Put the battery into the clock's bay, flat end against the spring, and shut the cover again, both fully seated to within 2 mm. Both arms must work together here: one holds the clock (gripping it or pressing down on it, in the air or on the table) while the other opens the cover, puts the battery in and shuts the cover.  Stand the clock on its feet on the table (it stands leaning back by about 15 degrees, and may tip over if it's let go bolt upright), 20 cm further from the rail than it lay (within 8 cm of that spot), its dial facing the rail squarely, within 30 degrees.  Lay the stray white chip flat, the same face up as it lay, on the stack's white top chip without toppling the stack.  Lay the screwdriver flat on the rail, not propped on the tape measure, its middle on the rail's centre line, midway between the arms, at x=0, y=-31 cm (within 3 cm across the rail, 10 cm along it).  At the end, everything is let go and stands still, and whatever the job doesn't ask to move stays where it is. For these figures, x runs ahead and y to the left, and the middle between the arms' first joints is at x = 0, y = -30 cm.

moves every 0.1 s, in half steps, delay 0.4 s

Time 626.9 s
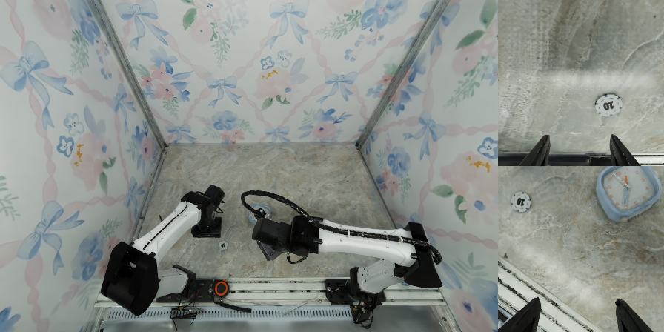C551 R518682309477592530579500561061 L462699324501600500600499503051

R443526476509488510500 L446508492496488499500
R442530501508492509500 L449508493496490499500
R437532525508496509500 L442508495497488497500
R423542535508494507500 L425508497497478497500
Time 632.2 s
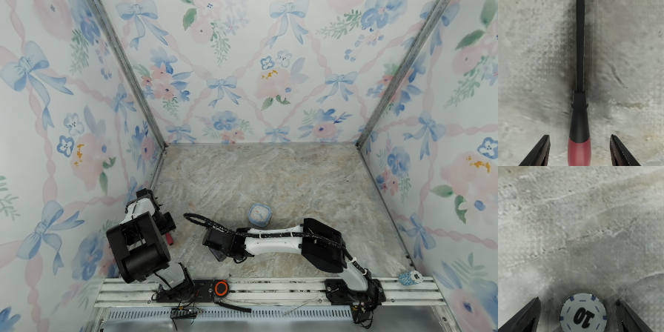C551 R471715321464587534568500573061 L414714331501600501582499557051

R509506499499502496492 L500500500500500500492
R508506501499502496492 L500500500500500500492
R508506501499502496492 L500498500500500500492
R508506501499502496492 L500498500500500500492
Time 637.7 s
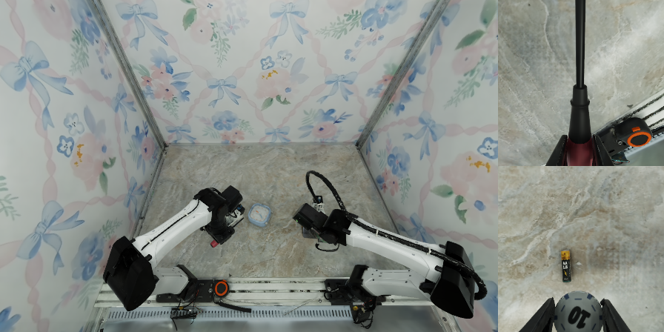C551 R565692330512588545599493487038 L476691318499600497570498428021

R552470509509516510500 L550512454503524499500
R554472508508516509500 L551516450502522501500
R552474507507516511500 L551516450502522501500
R554476504509516511500 L554516447503524499500
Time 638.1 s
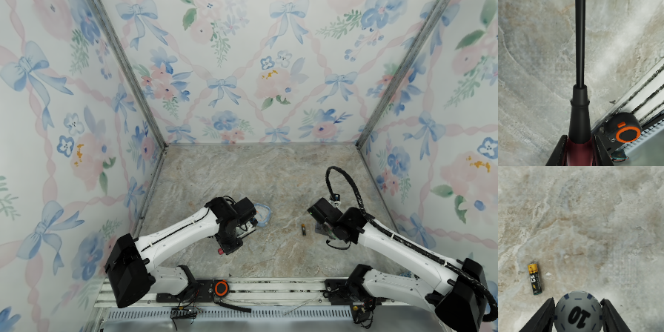C551 R578690331519588543596493472038 L485691310499600498553498415021

R553476499509516510500 L556514447503524499500
R547478499509514510500 L555512449501522496500
R546476497512516508500 L561512447501524496500
R546478495512516508500 L567506447503524492500
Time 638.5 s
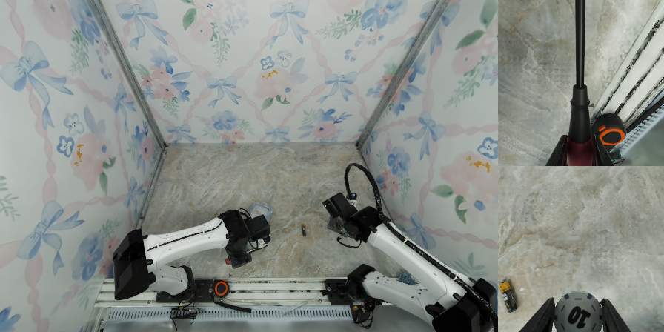C551 R590689331526588540591493458038 L492693300498600498537498407021

R544480494512516508500 L568502449503524492500
R543480492512516508500 L567516451503522492500
R540482488513516506500 L562532454503522492500
R537482490513514506500 L557540456502520494500
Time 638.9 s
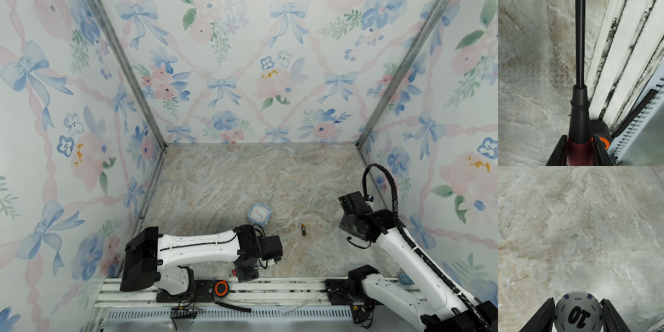C551 R601688329531588536584493446038 L499697291496600497520498402021

R537482485515514505500 L545554473501512492500
R536482483515516505500 L532570488501504492500
R533482484516514503500 L520576496501500492500
R536482481516516503500 L515562499
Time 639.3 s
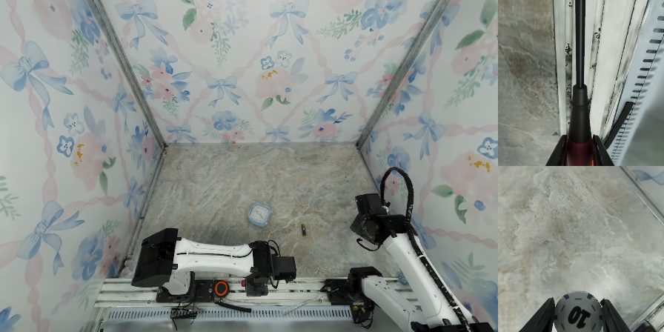C551 R611688324535589530574493433038 L507701282496600498504498400021

R537482483516516501500 L518540502502498494500
R535484485515514501500 L523522501503498492500
R518482502515504501500 L516514501502498494500
R514480507517500500500 L508510501
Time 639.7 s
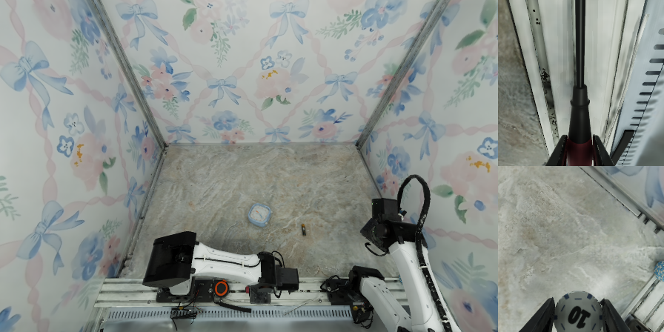C551 R619687318539588526564494423039 L509711279495600498500498400021

R516480510518500498500 L504508501
R518480508518502498500 L501508503
R517478512518502496500 L499508502
R516476516518500496500 L499508502
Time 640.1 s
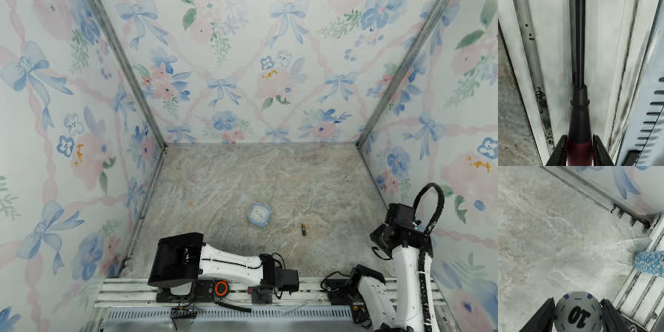C551 R625688312541589520554494416039 L512715279498600498500498400021

R515476518519500494500 L499506502
R517476518519500494500
R517476518519500494500
R516476522521498495500
